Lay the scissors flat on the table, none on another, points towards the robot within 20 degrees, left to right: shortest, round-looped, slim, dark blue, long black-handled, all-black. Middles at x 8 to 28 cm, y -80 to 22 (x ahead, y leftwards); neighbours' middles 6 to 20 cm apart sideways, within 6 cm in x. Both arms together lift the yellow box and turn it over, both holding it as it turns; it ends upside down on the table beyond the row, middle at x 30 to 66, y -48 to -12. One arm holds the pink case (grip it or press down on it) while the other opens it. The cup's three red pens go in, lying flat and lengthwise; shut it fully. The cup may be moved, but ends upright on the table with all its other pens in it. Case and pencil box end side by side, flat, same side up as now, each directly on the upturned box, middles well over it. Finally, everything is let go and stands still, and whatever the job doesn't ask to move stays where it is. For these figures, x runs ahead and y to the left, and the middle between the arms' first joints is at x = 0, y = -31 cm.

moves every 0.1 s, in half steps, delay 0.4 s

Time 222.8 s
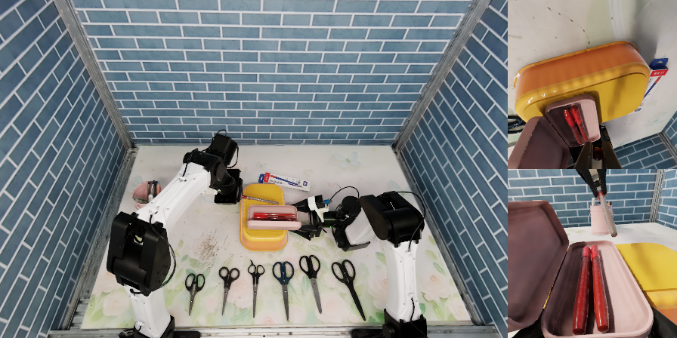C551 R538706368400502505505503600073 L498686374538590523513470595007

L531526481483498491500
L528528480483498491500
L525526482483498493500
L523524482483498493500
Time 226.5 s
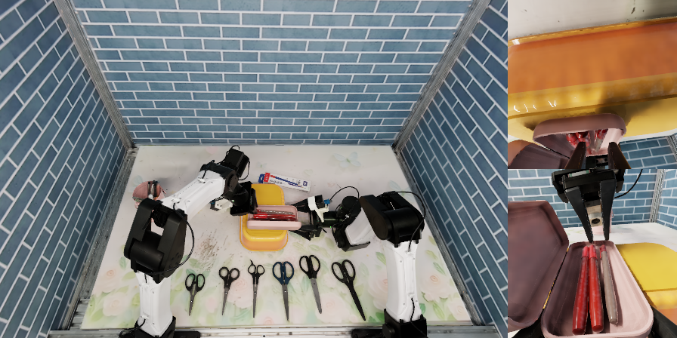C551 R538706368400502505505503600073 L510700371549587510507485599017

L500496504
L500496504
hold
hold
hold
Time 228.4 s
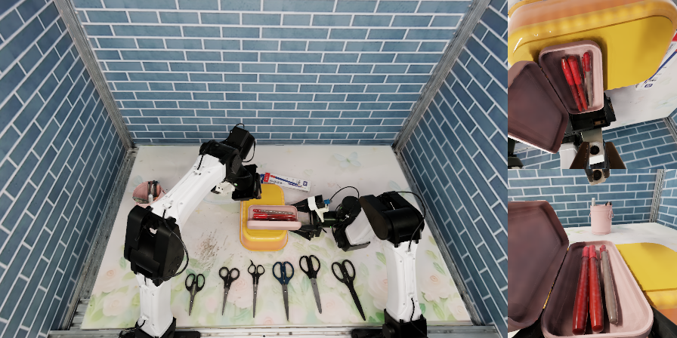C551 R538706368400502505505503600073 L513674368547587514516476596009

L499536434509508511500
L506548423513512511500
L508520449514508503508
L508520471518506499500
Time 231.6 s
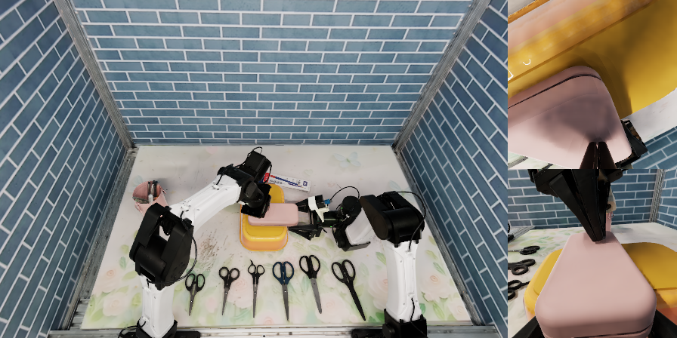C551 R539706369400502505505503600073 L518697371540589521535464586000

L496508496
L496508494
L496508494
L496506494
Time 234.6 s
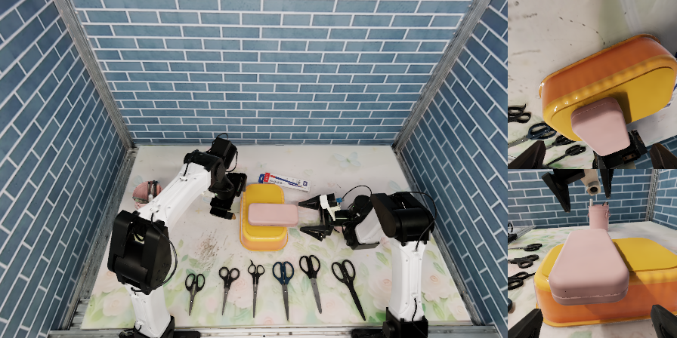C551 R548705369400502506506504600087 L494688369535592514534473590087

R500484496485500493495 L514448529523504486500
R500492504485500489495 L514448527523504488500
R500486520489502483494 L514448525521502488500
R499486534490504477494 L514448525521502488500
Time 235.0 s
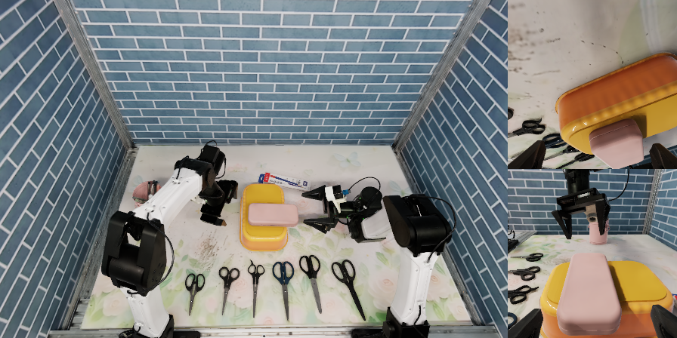C551 R548692369400501505505497600087 L489694367536593511535476590087

R498496550483508467494 L512454521519502488500
R497504556479510458494 L507466517513500493500
R497512566476512450494 L505482514508500495500
R496522573475510444494 L503494508
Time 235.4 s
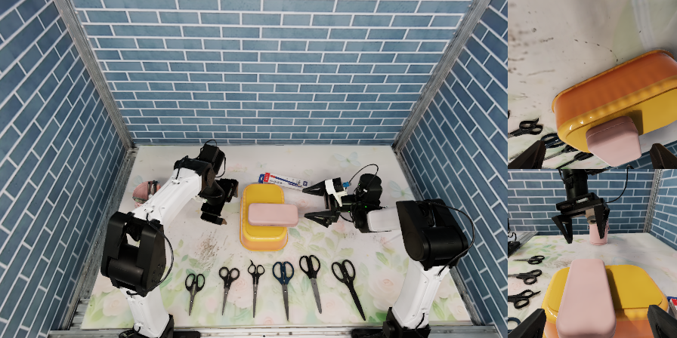C551 R548686372400505505505499600081 L489693368537592513536472589087

R495544543474506452494
R497578532466506453495
R498594528462508453500
R498574530473506462500
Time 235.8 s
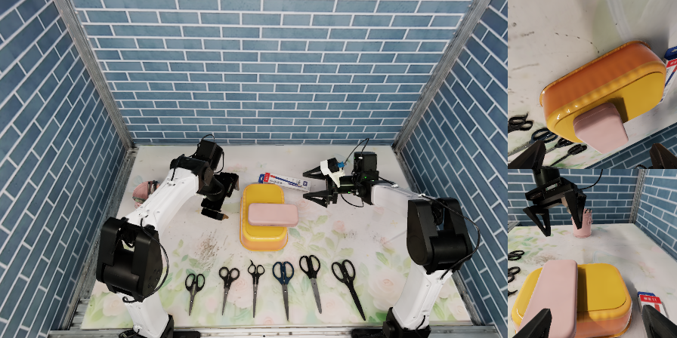C551 R548679386403520512511496599072 L491688370541589520535465587087

R499566536479506460500
R499568540479508458500
R497560536483506463500
R498578530481506461500
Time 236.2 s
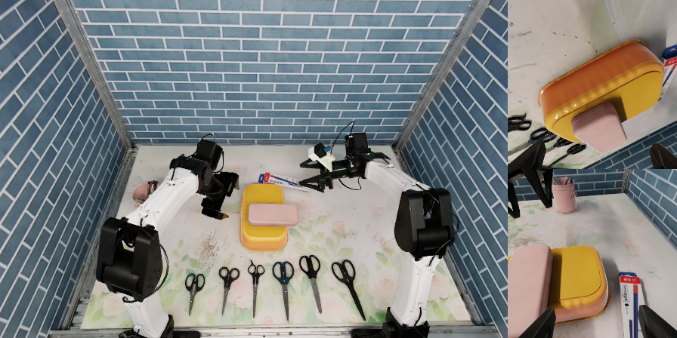C551 R547683398411543514516500599066 L491687370542589520535464587087

R500588524477508460500
R500580526481508463500
R501580516481506465500
R504576506481506469500
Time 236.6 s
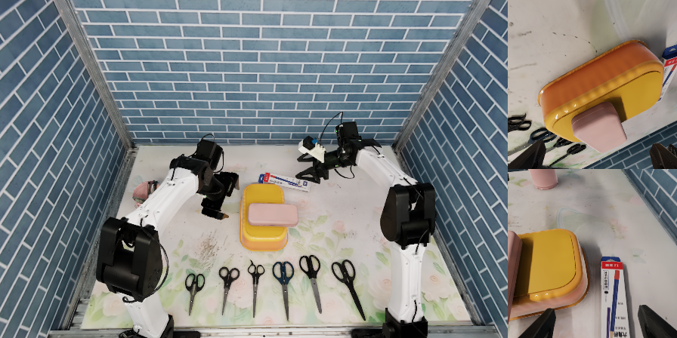C551 R547687406419557516519500598066 L491687370542589520535464587087

R502568506484506473500
R502564502484506477500
R500558498484504481500
R500548494485504485500
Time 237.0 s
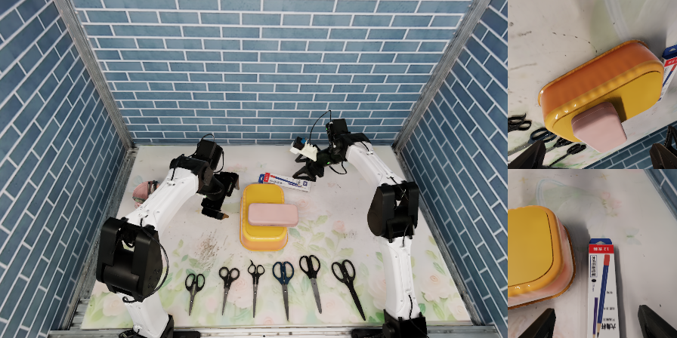C551 R546695412430570517523499597066 L491687370542589520535464587087

R500546494485502487500
R499546492487502487500
R497548492487502489500
R497550490485502487500
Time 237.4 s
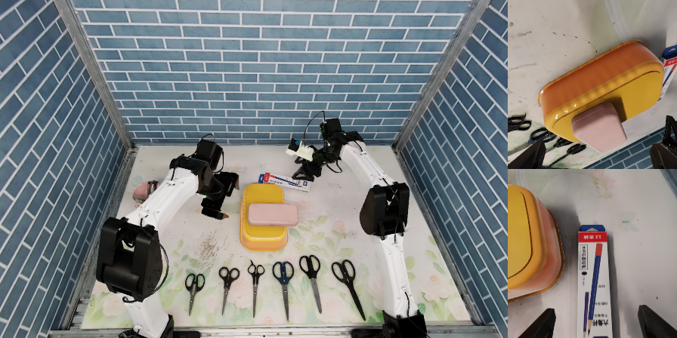C551 R547700415438576517525499597066 L491687370542589520535464587087

R495546492487502489500
R495540490487502493500
R496538480486500495500
R497534482488500497500
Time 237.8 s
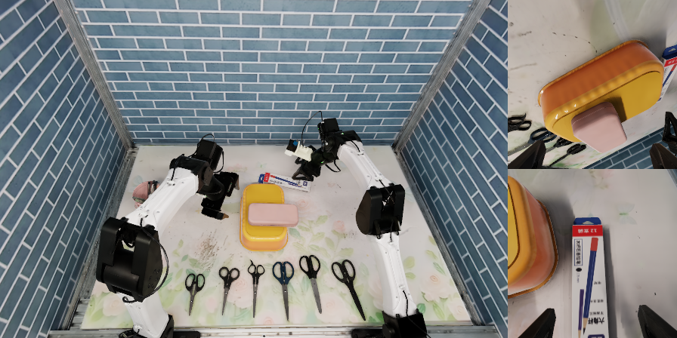C551 R547702416443580517527498596066 L491687370542589520535464587087

R495532482488500497500
R495532484488500497500
R495528486490500497500
R495526486490500499500
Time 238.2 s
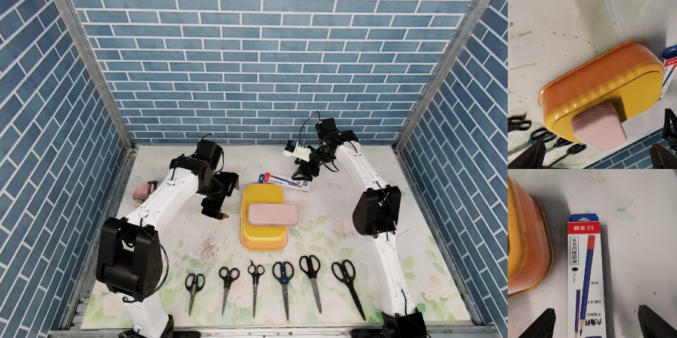C551 R547703417444581518527498596066 L491687370542589520535464587087

R495522490492500499500
R500514494
R500510496
hold
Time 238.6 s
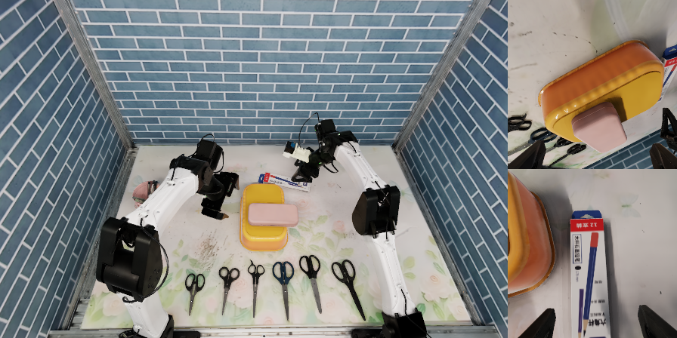C551 R547705416445582516527500596066 L491687370541589520535464587087

R500492504
R500486506
R500490504
R500494502
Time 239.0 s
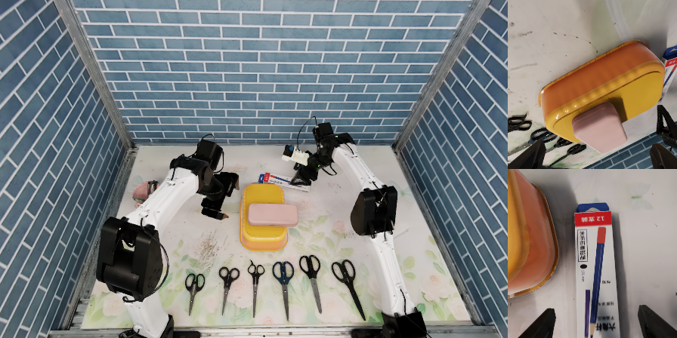C551 R547709414446583512527504596066 L491688370541589520535465587087

hold
hold
R490514503503498508500
R480528504505498514500
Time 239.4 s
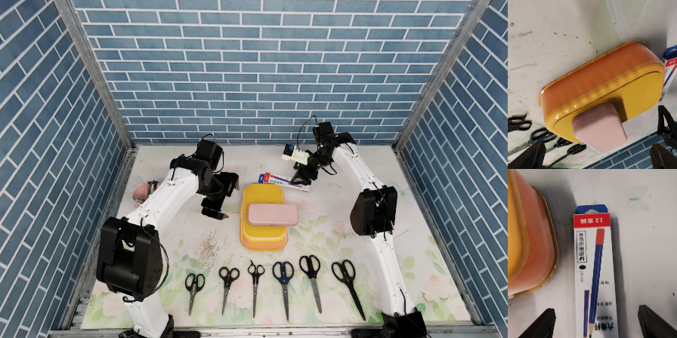C551 R546708415446583513528503596066 L491688370541589520535465587087

R472534506508498519500
R467506517516498525500
R464468531524498526500
R472470524520498520500
R477478518513498515500
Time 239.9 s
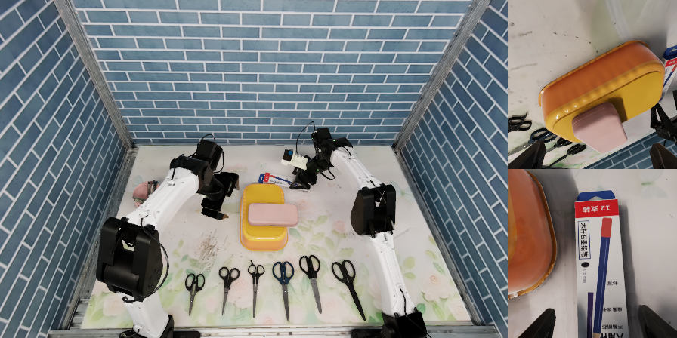C551 R546717413445583509527508596066 L491688370541589520535465587087

R485482509509498511500
R488482505507498507500
R490488501505498508500
R490494499504498506500
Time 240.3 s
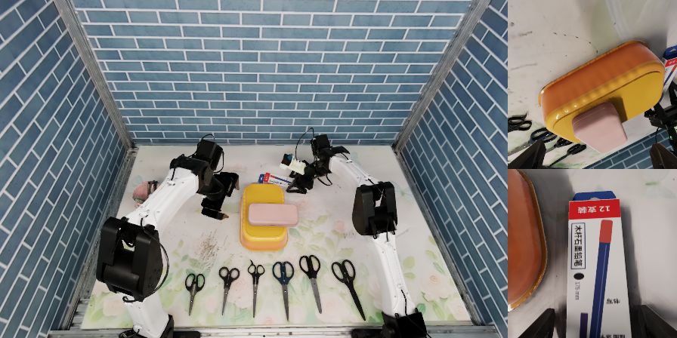C551 R543720415439578514527504596066 L491688370541589520535465587087

R492500497502498506500
R494504494
R495502492
R497502490
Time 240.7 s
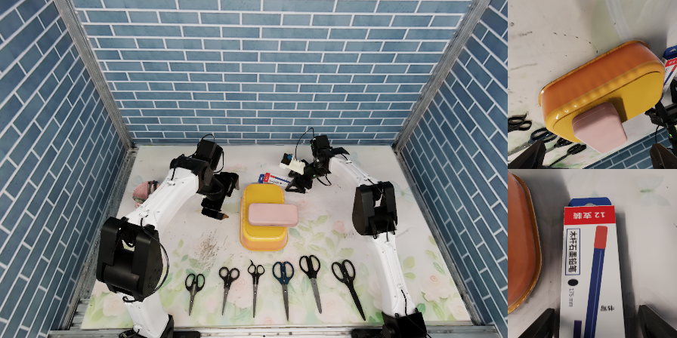C551 R543720416438577515527503596066 L491688370541589520535465587087

R497502490
R497502490
R499502490496500500495
R499502490496500500495
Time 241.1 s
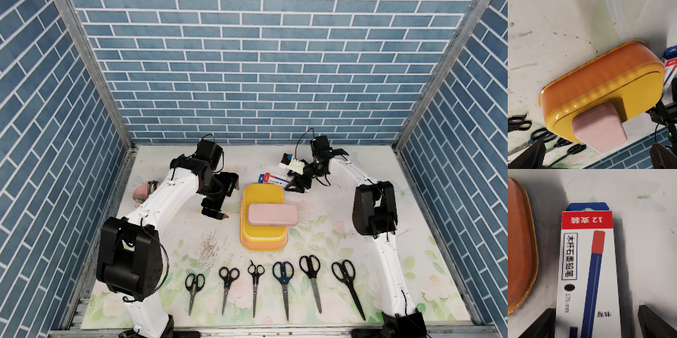C551 R542721417436575517526501596066 L491688370541589520535465587087

R499502490496500500490
R499502492498500498490
R499502492498500498490
R500502494498500498490
R502502496498500498490
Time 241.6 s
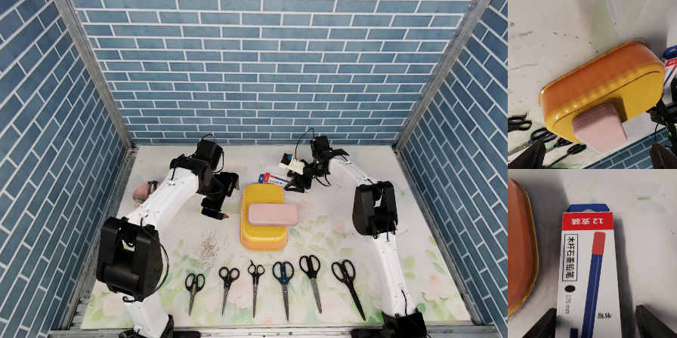C551 R542721417436575517526501596058 L491688370541589520535465587087

R502502496498500498490
R502502496498500498495
R502502496498500498495
R502502496498500498495
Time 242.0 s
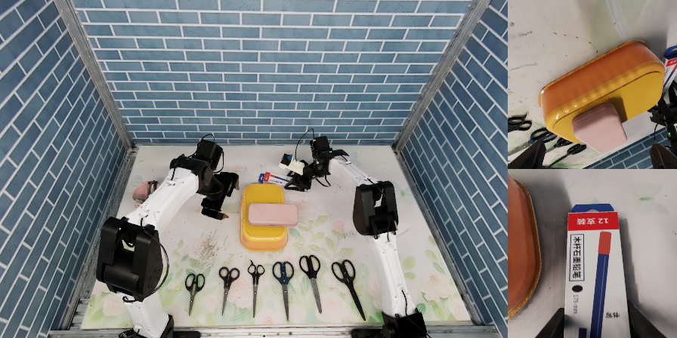C551 R542721416435575517526501597047 L491688370541589520535465587087

R502502496498500498505
hold
hold
hold
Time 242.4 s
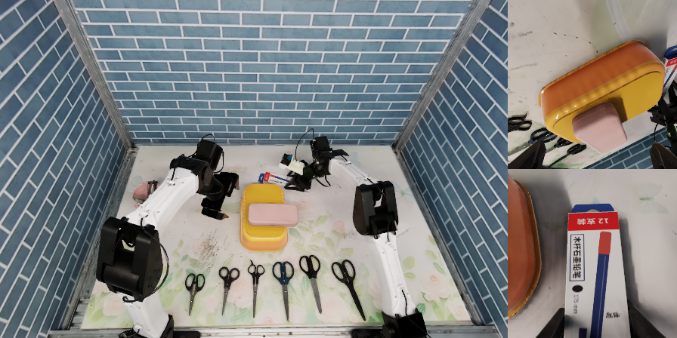C551 R542721416435575516526501597046 L491688370541589520535465587087

hold
hold
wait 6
R500472500 L482494501
R500442500 L464486501
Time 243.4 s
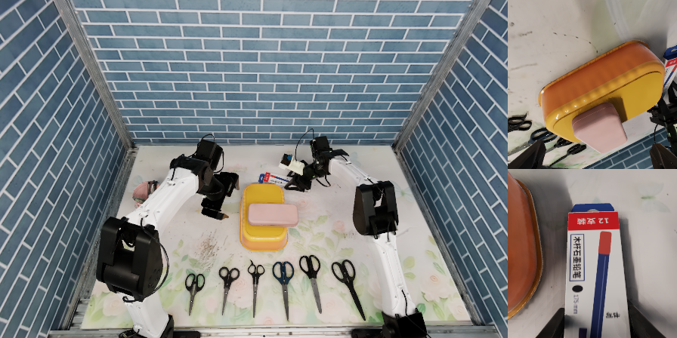C551 R542721416436575516526502597046 L491688370541589520535465587087

R498438504 L466486501
R493428515513500507500 L454474498
R490420523521500512500 L446462496504506498500
R488416527525498514500 L444456497506506498500
R484386529531498516500 L440452497506508498500
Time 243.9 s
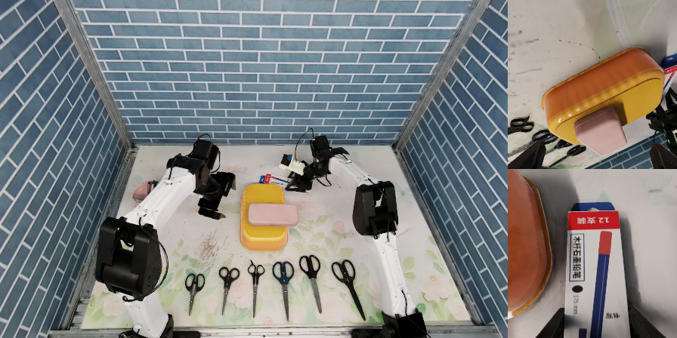C551 R543719413438578512527507596046 L487688371540590519533466588087

R478362530538496519500 L443448491506510496500
R476354528538496519500 L447446490506510496500
R474350524536496519500 L451452488506510496500
R472352520532494520500 L461458487506510496500
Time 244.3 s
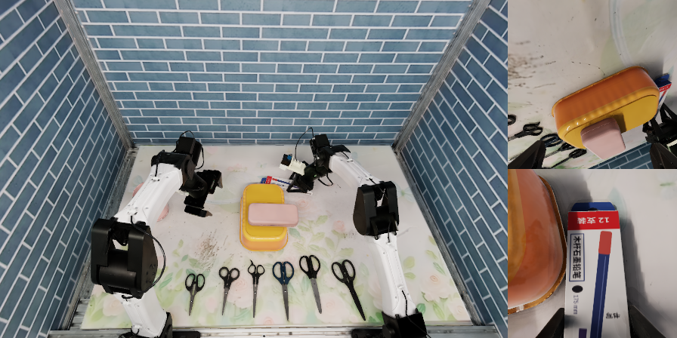C551 R543717411440579509527510596046 L477687372539590519532468589087

R471358518530494518500 L471464486504510496500
R467352511530492518500 L485470489504510496500
R462350499528490518500 L499476492504508496500
R459352493526490518500 L509484493504508496500
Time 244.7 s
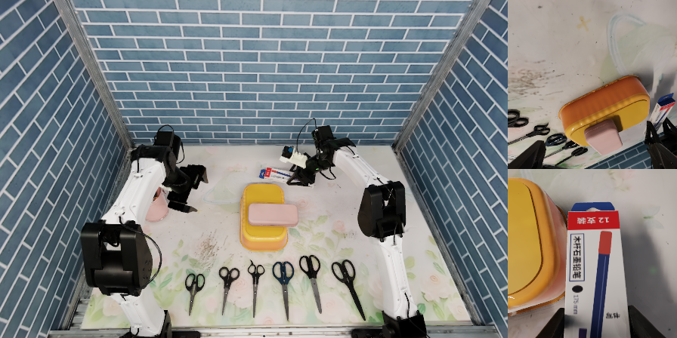C551 R542704410438578513525504597046 L466682372539590520532466589087

R448366480524486518500 L510486495504506496500
R441386467521484516500 L510486495504506496500
R439404461519482517500 L510486497504504496500
R437436463519482517500 L508486497504504498500
